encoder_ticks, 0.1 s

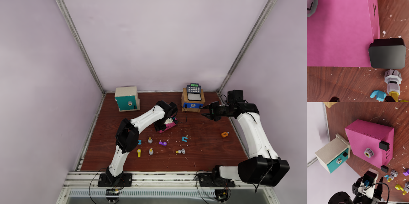R joints -6 78 80 -62 -41 70, 324 -234 263, 47 60 -65, -72 -17 -67, 30. L joints -46 121 110 -82 -16 24, 304 51 112, 15 22 -96, -93 -30 -22, 46. Camera -112 59 873, 64 1 -77, 0 -100 -2
1984,2931,2964,1346,1583,2840,30,1519,3424,3303,1112,1868,2316,46

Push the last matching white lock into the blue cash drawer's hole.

1984,2931,2964,1346,1583,2840,30,1560,3336,3236,1109,1955,2065,45
